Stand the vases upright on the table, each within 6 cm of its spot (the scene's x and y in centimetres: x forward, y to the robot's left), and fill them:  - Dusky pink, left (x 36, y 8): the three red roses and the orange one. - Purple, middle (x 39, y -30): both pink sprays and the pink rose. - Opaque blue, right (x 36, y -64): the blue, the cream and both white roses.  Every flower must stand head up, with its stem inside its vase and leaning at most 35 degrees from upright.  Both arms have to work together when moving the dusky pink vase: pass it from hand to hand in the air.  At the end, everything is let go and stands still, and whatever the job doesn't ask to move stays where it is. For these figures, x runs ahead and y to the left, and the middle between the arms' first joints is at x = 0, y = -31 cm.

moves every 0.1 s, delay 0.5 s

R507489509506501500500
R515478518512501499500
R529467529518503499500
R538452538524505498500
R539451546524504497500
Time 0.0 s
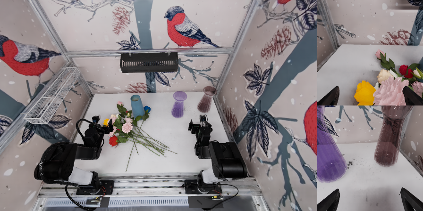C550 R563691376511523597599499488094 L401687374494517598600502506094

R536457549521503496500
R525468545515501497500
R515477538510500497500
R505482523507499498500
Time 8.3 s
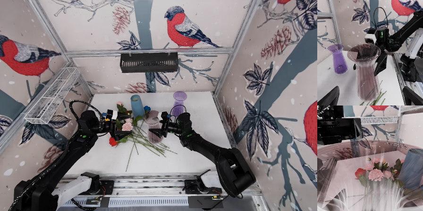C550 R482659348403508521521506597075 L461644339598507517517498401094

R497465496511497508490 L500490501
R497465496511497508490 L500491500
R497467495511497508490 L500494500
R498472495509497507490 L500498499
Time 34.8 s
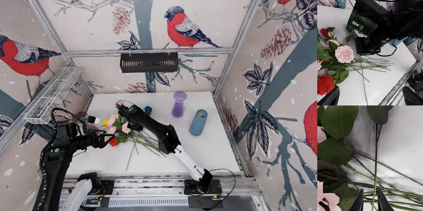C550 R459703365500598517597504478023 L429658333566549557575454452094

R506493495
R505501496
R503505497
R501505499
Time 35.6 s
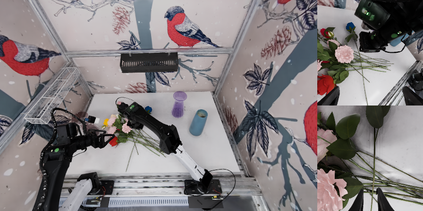C550 R460696364498598519597506477023 L429658333566549557575454452094

R500505501
R500505501
R499504501
R499503501
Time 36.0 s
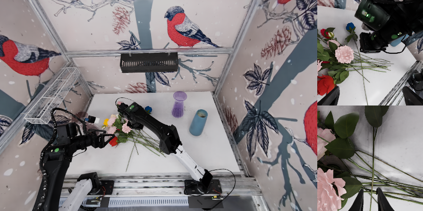C550 R460696364499598519597505477023 L429658333566549557575455452094

R499502501
R499502501
hold
hold
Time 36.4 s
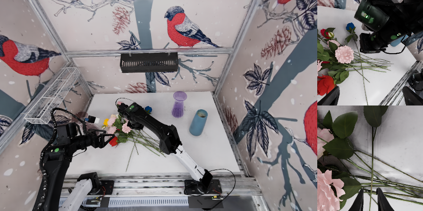C550 R460696364500598519597505477023 L429658333566549557575455452094

R499509504501500501500
R497516508501499502500
R499521508
R497512510503500503500
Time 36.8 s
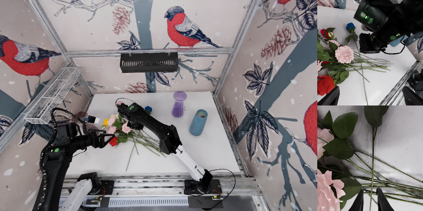C550 R460696364500598519597505477023 L429658333566549557575455452094

R497507510503500504500
R497501510503500505500
R500502509502500503500
R503501507
R502495507502500503500
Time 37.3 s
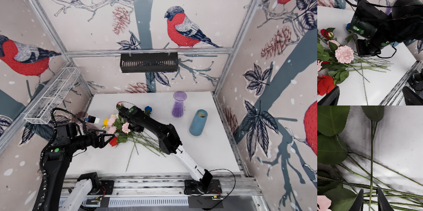C550 R461706363503599517597501477023 L429658333566549557575455452094

R503493505
R502490506
R502490505
R502490505
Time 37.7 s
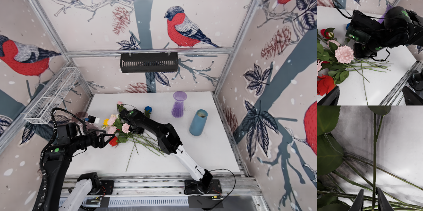C550 R460711364502599517597502478023 L429658333566549557575455452094

R503490505
R503491504
R502491503
R499493500
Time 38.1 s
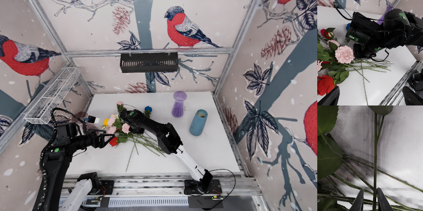C550 R460712364502598517597502478023 L429658333566549557575455452094

R498497499
R498500498
hold
hold
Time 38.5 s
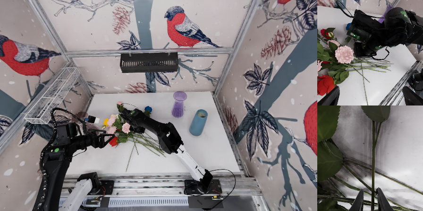C550 R461711366501598518597503477023 L429658333566549557575455452094

R500501500499500500477
R500501500499500500477
R500501500499500500492
hold
hold
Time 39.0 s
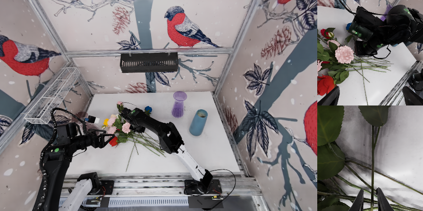C550 R461710366500598519597504477023 L429658333566549557575455452094

R500501500500500499500
R508494502502502498500
R515487504504503497500
R527475505506502496500
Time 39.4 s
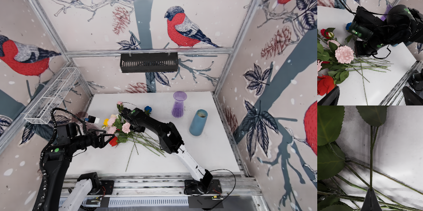C550 R461710366500598519597504477001 L429658333566549557575455452094

R537463505508501496500
R545451508508501498500
R548446510509500499500
R551443511512501498500
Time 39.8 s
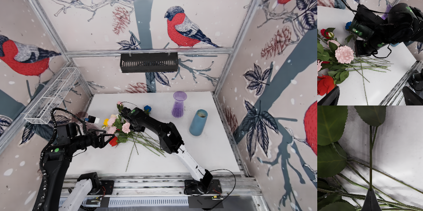C550 R461709366500598519597505478000 L429658333566549557575455452094

R555444510515502495500
R556443508518502494500
R558441508521502493500
R560441509522503493500
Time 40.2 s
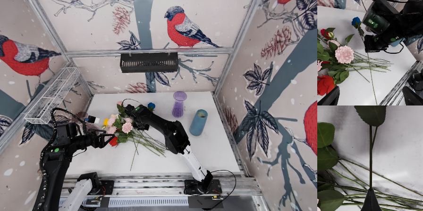C550 R470698366501597523597504477000 L429658333566549557575455452094

R559440511524503493500
R558441512524504494500
R558442512525504494500
R557443512525505495500
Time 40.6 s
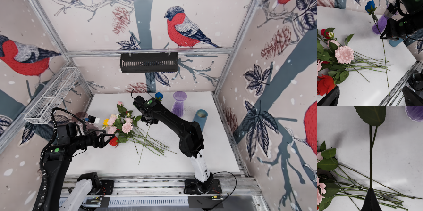C550 R486678368501593536597508476000 L429658333566549557575455452094

R557442511525505496500
R556440511526506496500
R555439511527507497500
R554438510527507497500
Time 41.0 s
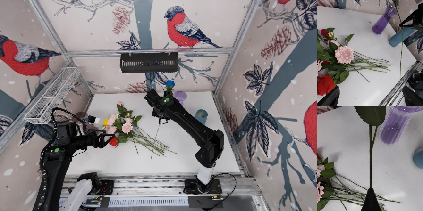C550 R504658369505584554596510476000 L429658333566549557575455452094

R553437510528508497500
R552434509529508497500
R550432509529509497500
R549430507530509496500
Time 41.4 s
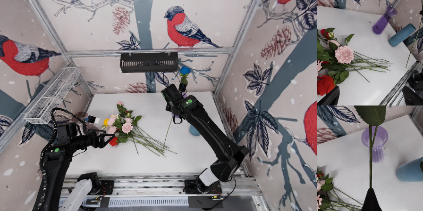C550 R523639369508570571595515474000 L429658333566549557575455452094

R548427506531509495500
R549425504532509493500
R550425502532509491500
R547435503528508488500
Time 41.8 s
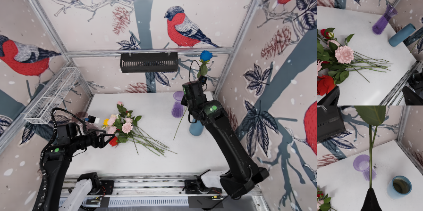C550 R542620368515550585594521471000 L429658333566549557575455452094

R543446504523508486500
R533466508516506487500
R525480510510505490500
R512488511508502494500
